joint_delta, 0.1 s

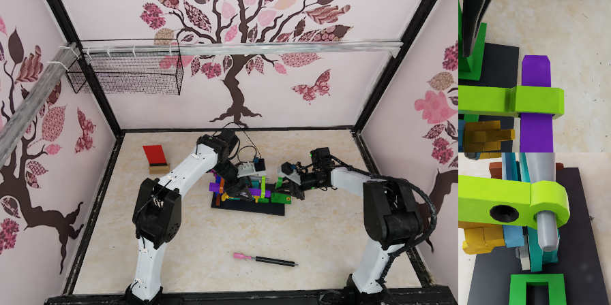R joints 6 108 65 -24 -57 -63, 366 -124 92, 12 86 -50, 99 -14 0, 20. L joints -30 121 107 -68 42 58, 321 -12 148, -23 -63 -74, -97 10 22, 51. Camera -126 64 894, 64 -1 -77, -3 -100 0

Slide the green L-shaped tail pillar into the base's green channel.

R500500500500500500480 L493494485520489488501
